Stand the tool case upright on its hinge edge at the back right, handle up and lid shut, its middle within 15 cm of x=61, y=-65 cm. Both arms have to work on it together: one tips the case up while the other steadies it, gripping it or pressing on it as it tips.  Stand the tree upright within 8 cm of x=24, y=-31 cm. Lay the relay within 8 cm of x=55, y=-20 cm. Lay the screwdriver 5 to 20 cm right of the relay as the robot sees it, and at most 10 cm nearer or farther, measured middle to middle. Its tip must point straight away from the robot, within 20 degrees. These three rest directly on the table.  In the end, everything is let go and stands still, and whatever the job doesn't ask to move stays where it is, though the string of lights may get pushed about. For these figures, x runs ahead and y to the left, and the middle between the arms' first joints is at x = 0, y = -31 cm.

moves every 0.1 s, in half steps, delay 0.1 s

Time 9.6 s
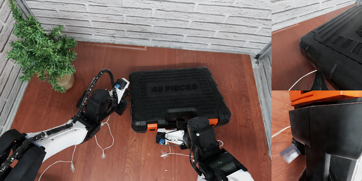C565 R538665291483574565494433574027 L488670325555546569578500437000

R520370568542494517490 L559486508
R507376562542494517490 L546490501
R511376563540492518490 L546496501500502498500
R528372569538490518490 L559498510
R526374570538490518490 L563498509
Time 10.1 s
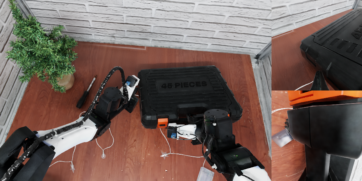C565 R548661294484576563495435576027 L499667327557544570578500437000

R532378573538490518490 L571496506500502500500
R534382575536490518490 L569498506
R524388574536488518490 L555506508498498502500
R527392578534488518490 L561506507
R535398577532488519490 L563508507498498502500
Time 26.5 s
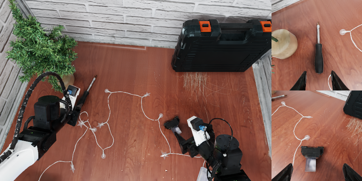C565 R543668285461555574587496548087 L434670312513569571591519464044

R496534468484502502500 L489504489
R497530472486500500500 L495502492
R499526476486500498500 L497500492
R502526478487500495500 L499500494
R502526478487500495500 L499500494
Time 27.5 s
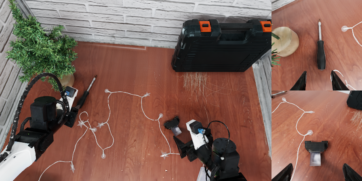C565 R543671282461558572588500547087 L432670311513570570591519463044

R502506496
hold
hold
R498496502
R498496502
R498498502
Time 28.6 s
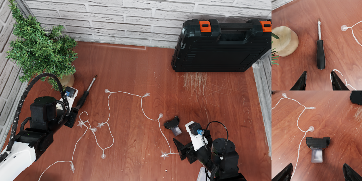C565 R542673281461560570588501548087 L432670310514571569591519463044

R488516523 L506520519500498500500
R479534545 L514540537500494500500
R472544559 L518554550500492500500
R473518563508504501500 L516544553502492500500
R475492569516506502500 L515518559510494499500
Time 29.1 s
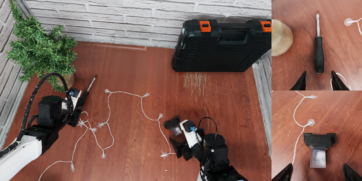C565 R540683283460565565587503550087 L432679312512575565591518463044

R479486565516508502500 L513500567516496496500
R480496559512508503500 L516498569516496496500
R482506552508506501500 L515506565514498498500
R481510550506506501500 L515512561512498499500
R486500540506506501500 L511504547510498499500
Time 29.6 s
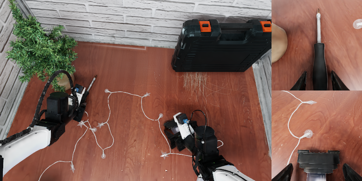C565 R536686292460562567587501550087 L434685319512574566592518464044

R491492527506506503500 L510492537510498499500
R498488516504506502478 L509492523506498499475
R499492512502506502478 L506494519506498499475
R499494510502506502488 L506494519506498499486
R499494510 L508492521506498499493
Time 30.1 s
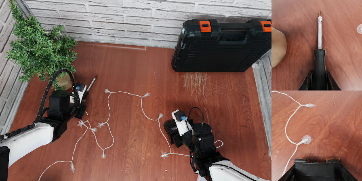C565 R535686295460561569587501549070 L434686322512572568592518465026

R497494510 L508494517504498500493
R497494510 L506494513504498500493
R499494508502502500506 L503494508
R500496504 L501494506
R500476502 L515476494
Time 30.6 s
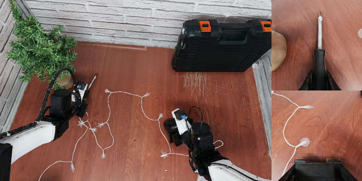C565 R535686296462560570588501547070 L435686324511572569592519466026

R498456500 L529460485
R498418500 L543426473
R500388498 L547396467
R501418494 L527414475
R504470485492498497500 L506452481
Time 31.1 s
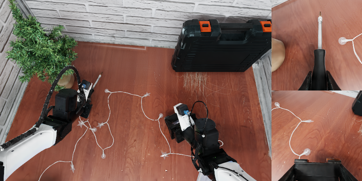C565 R534671299461556574588499547070 L443675321513569571591519464026

R505522475483498496500 L488500481490496503490
R505534473483498496500 L484518480489496505490
R504522481490498497500 L486510485492498503490
R502518486492498497500 L489506489494498503490
R503514488494498499500 L491504491496498502504
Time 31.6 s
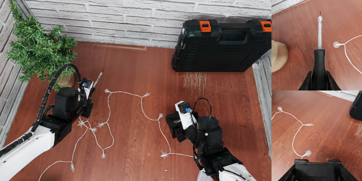C565 R534669298462558572588500547070 L445672320513570570592519464026

R501510490 L491500495
R501506494 L494496497500498500490
R502502496 L496494498
R500500498 L498494500
L500496500
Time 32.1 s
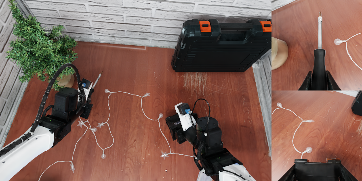C565 R535671297462560570588501547070 L444672319511571569592519465026

hold
R498496502 L500500500500500500504
R498494502
R500494502 L500500500500500500490
R500494502
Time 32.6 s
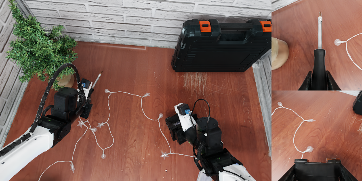C565 R534671296461561570588501548070 L444672319511571569592519465026

R500496502
R500496502
R500494502 L525502507500498498505
R500496502 L550502517500496496500
R500496502 L576502528499494494500
R500496502 L593504536499494494500
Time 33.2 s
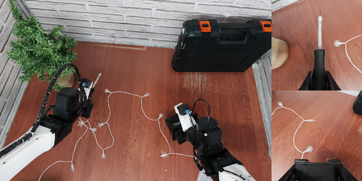C565 R534671296461561570588501548070 L446672320511571570593518467026

R500496502 L589508537497490494500
L584510535495488494500
L582510533495486494500
L582512531495486494500
L582514529496486496500
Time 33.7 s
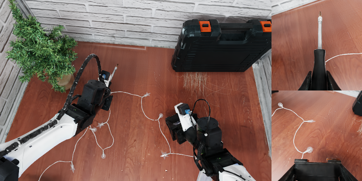C565 R534670297461560570588501548070 L465671327512570571594514470026

L582516529494486497500
L580516529494486497500
L579518527494488497500
L581520525494488499500
L581524523492488499500
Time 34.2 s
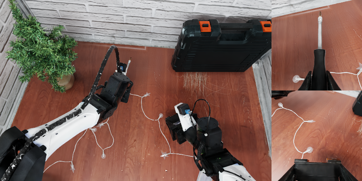C565 R534670297461560570588501548070 L482669334512569571597508476026

L581528523492488501500
L581530521492488501500
L577534520492488501500
L577538520492488501500
L576542518490488503500
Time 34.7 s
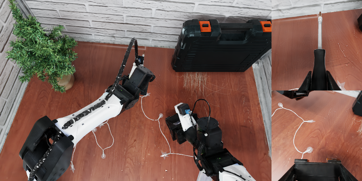C565 R534670297461560570588501548070 L499669341511569571598503481026

L576546518490488503500
L574560514490488503500
L568574511490490505500
L542570501491492507500
L515582492491494511500
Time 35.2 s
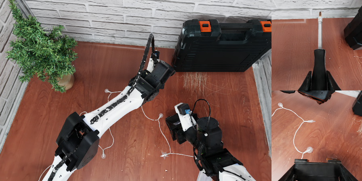C565 R534670297461560570588501548070 L516672348511569571599497487026

L496588486491496511500
L497580490495496511500
L497580492497498508500
L499572492497498508500
L499562492497500508500
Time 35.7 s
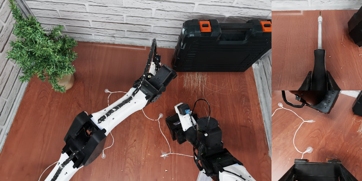C565 R534670297461560570588501548070 L517679347509571569599499489026

L502550496499500508518
L502546496499500506518
L501546492499500508511
L499550490497500508500
L497550488495500511500
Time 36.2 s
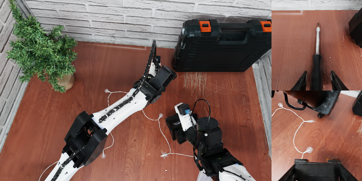C565 R534670297461560570588501548070 L517680348509570571599498489043

L499546488493502509500
L500510484495502507500
L498472484
L498432480
L495404472
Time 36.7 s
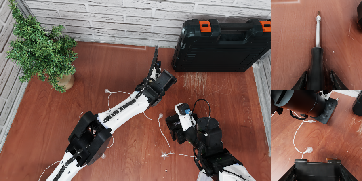C565 R534670297461560570588501548070 L517687346506572569599502489043

L494376466
L495374474
L474370483509498493500
L450376487513496494500
L432380487516496496500
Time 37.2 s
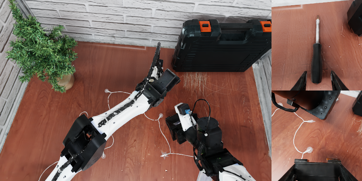C565 R534670297461560570588501548070 L515677340504574567599505488043

L450386500517498494500
R489500509 L447382510521498492500
R478502521 L437382515521498492500
R471502531 L424382508522498496500
R471504533 L441386511521498494500
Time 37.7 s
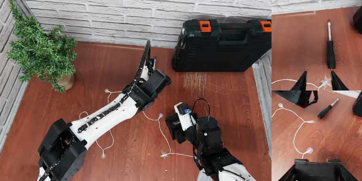C565 R533670298461560570587501548070 L504667336503571570599508489043

R468506540 L443382510523500493505
R463506546 L440384507523500493500
R454506555 L428386502522500496500
R463504548 L438394505519498494500
R463506548 L438390507521498494500
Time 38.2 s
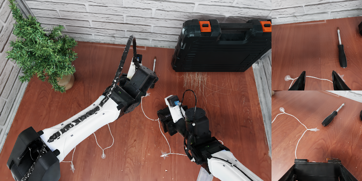C565 R525670305459560569586501550070 L493656336502566575599509490047

R459508551498506498500 L438392503522500496500
R452510558 L427392498520500498500
R461514545496504498500 L438400501520500496500
R464518540494506499500 L436394501520500496500
R462524540492506497500 L433398497520502496500
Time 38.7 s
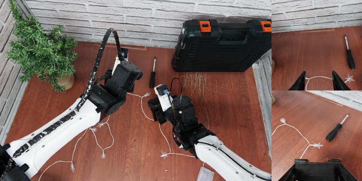C565 R517668315458557570586500551070 L481644335500560580599510492047

R453524549492506497500 L427396494520502498500
R462524538492506497500 L439406495518502496500
R464526538492506497500 L443402494519504494500
R462528540492506497500 L443404492520504496500
R453530547492506497500 L432404489518504496500
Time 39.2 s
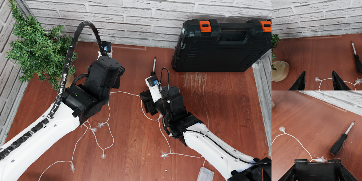C565 R508668324458557570586500551070 L469633335498554584599513494047

R462530536492504497500 L443410492518504496500
R462532534491504495500 L443408490518506496506
R462532538489506495500 L442410486518508496506
R453532547491506495500 L434408485518508498500
R462534534490506497500 L444414486518506496500
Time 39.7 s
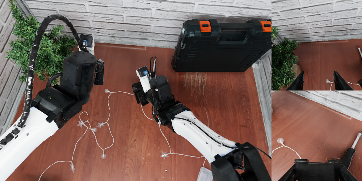C565 R499668334457557571585500552070 L457623334496549587599514496053

R461540532489504495500 L446412484518508496500
R462542534489506495500 L446414482518508498500
R453542545489506495500 L436412483518508498500
R461542532489506495500 L448418482516508498500
R463546530489504495500 L449416479518508498500
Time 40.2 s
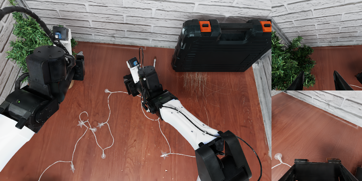C565 R490668344457556571585500552070 L444612334495542590599515498053

R463548530489504493500 L449414477516510500500
R458550541489506495500 L439408477518508500500
R465550530489506493500 L447410476518508500500
R474554517487506493500 L459406476520510500500
R481554508487504493500 L469408477518510498500
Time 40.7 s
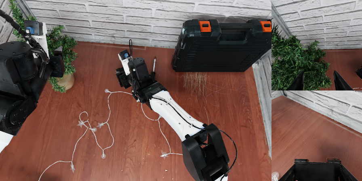C565 R482669352456556570585500553070 L432605333493538592599517500053

R485550508489504495500 L471410477518510498500
R487550506489506495500 L475416477518508498500
R488548503491506495500 L479422474518510498500
R488546503491506495500 L485424475516510498500
R488544501491504495500 L485426477516508498500
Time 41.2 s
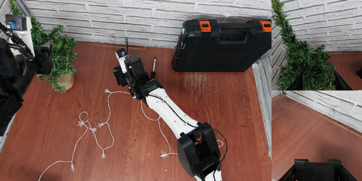C565 R479671355457557570585500553070 L426599332494536593599517500053

R490544501491504495500 L489426477516508498500
R492544501491504495500 L489428477516508498500
R492544499491504495500 L487428475516506498500
R492544499491504495500 L489428475518506498500
R494544497491504495500 L495432474516506498500
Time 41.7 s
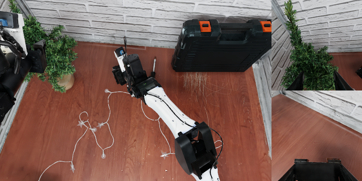C565 R478671357457557570585500553070 L423597332494535594599517500053

R493544495491504495500 L499434476516508498500
R495542492491504495500 L499438476516508498500
R495542492494504497500 L500438478516506498500
R495540494494504497500 L500438478516506498500
R495538494494504497500 L500444480514506498500
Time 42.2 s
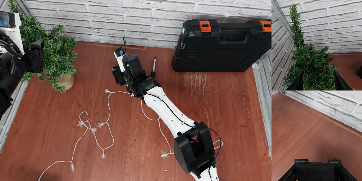C565 R478673357457558569585500552070 L423595332495533594599517499053

R498528496496504496500 L500462486510504499500
R502510500 L502486496
R502492504 L502506504
R503484506 L501512508
R500488504 L501512506
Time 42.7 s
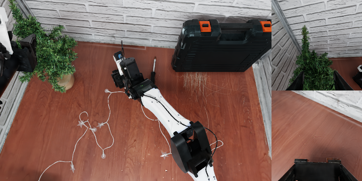C565 R477678356460561568586500551070 L423587329498527596599516498053

R502494502 L501510506
R502494502 L501510506
R502494502 L501510506
R502494502 L500506504
R502494502
